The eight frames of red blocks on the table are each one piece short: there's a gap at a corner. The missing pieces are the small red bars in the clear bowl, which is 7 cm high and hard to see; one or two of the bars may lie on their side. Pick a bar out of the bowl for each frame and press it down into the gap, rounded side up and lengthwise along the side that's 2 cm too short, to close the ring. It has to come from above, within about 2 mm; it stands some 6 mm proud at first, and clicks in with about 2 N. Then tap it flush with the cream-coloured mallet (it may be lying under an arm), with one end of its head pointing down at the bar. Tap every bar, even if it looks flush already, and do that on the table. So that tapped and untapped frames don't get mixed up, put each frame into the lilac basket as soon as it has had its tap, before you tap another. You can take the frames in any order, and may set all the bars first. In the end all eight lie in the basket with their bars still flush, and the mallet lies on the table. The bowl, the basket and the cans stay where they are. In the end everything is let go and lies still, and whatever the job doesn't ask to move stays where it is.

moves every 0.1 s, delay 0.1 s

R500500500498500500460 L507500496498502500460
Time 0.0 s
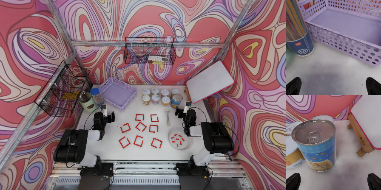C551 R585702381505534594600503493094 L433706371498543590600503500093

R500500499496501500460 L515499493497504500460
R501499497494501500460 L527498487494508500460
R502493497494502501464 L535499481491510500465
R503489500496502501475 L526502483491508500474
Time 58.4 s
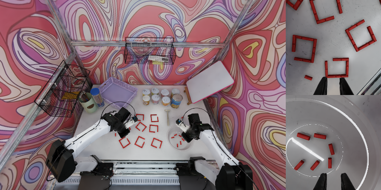C551 R579709325495598520578491562019 L476697326522597512559497419019

R503508497498502494500 L500493507502495504500
R503507497498502495500 L500493507502496503500
R503507497498502495500 L501493507502497503500
R503507497498501495500 L502493508502497503500
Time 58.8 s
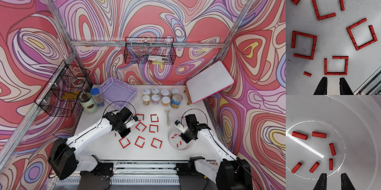C551 R579713325499599517578490561019 L476697326518598511562497421019

R502505497498501496500 L502493508503497503500
R503502498499500497500 L501493507503498502500
R503500498 L500493507504498501500
R502499498 L500494508504499501500
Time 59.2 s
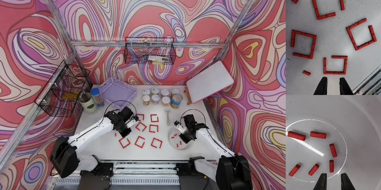C551 R579715324502599515579489561019 L477697326516598509563497422019

R502499497 L501493508504499500500
R502499497 L501494507503500500500
R502499497 L501496505
R502499497 L500499502
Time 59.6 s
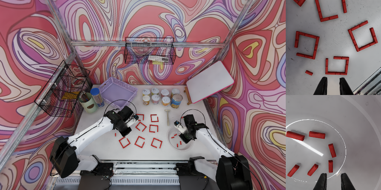C551 R579715325503599515578488561019 L477695327516598512564499423019

R501499497
R500499497
R500499498
hold
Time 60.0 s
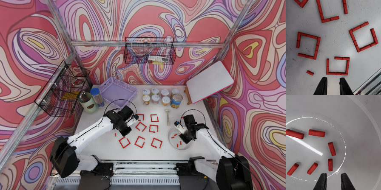C551 R579714324503599515578488561019 L477695328516598512564500423019

hold
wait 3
R499504503502500500500
R498509505503501500500
R498509505
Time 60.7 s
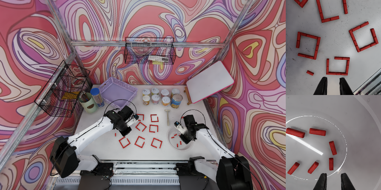C551 R579715323503599515578488561019 L477695328516598512564500423019

R498509505
R499509506
R499511504501501501500
R499509504
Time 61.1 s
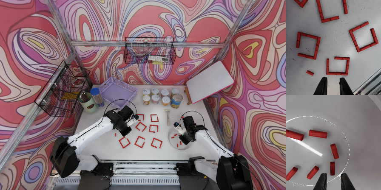C551 R579718323504599516578487561019 L477695328516598512564500423019

R499508504
R500508503
R500509502500501500500
R500509501
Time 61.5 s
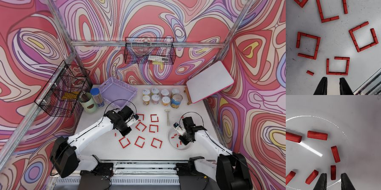C551 R579720323504599516578487561019 L477695328516598512564500423019

R500507502
R500505502
R500503503
R500502503
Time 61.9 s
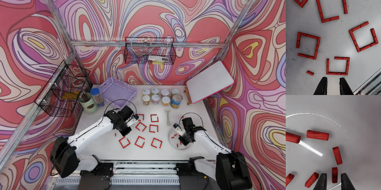C551 R579721323504599515578488561019 L477695328516598512563500423019

R500502502
R500502502
hold
hold
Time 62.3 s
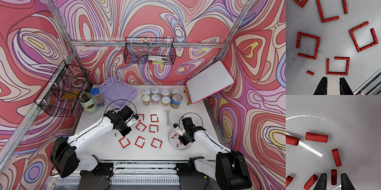C551 R579722324504599516578487561019 L477695328516598512563500423019

hold
hold
hold
R500500499499500500481
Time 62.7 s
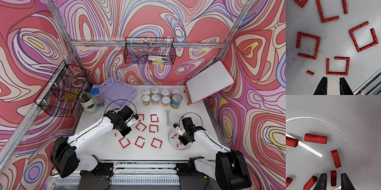C551 R579722324504599516578487561019 L477695328516598512563500423019

R500500499499500500481
R500500499499500500495
R500500499499500500495
R500500499499500500495
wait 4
R498490499
R497480499
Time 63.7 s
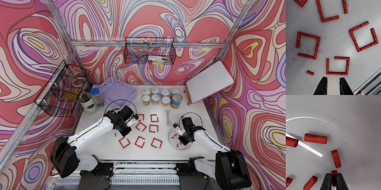C551 R579722324504599515578488561006 L477695327515598512563500423019

R486465497501497500495
R475454495502494501495
R460450489502489501495
R454453481499487501495
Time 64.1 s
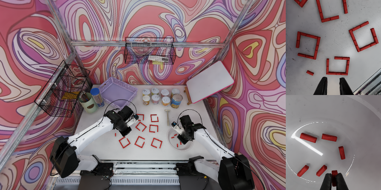C551 R573712323502599516574488566006 L477695327515598512563500423019

R456465478497488500495
R463474479497491500495
R467480482498494500495
R478486488499497500495
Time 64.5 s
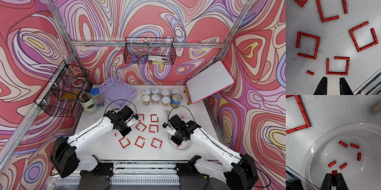C551 R557702317498599514561490578006 L477695327515598512563500423019

R474490491500496500495
R469493491501494501495
R460494490501490501495
R469494494502493502495
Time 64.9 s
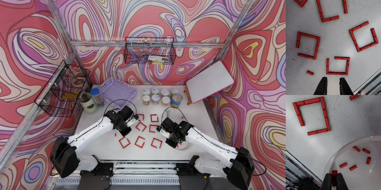C551 R548700312499599510554492584006 L477695327515598512563500423019

R470502497503494503495
R469512497503492504495
R465519497502490504495
R472516498502492504495
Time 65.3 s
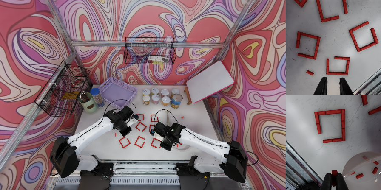C551 R540702309499600510545492589006 L477695327515598512563500423019

R481518500502495504495
R486518501502497505495
R489520501502498504495
R489518501502498504495
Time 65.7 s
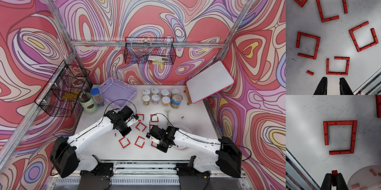C551 R536709308498600510540492591006 L477695327515598512563500423019

R489514502502498504495
R489510502502499504495
R490509502502499504495
R492509500502499504495
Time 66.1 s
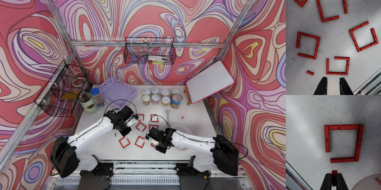C551 R534713308498599510539492591006 L477695327515598512563500423019

R493509500501499503495
R493509500501499503495
R493506501501499503495
R494504500501499503495
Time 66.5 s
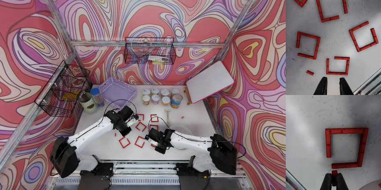C551 R534716308497599510539491592006 L477695327515598512563500423019

R495501500501499503495
R496501499
R496501499
R497501499
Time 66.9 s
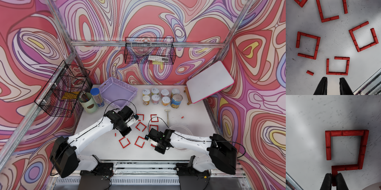C551 R533717308496599511539491592006 L477695327515598512563500423019

R497500499
R497499499
R498499500
R498498500
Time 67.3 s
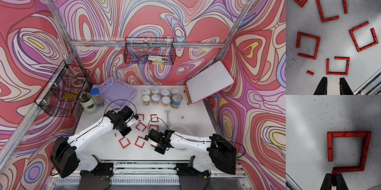C551 R533717308495599511539492592006 L477695327515598512563500423019

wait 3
R499501499
R497504498
R497506498
R498505499
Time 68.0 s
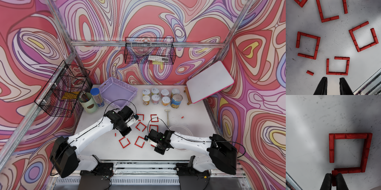C551 R532717308494599511538492592006 L477695327515598512563500423019

R499505500
R500504500
R501504499
R502504499
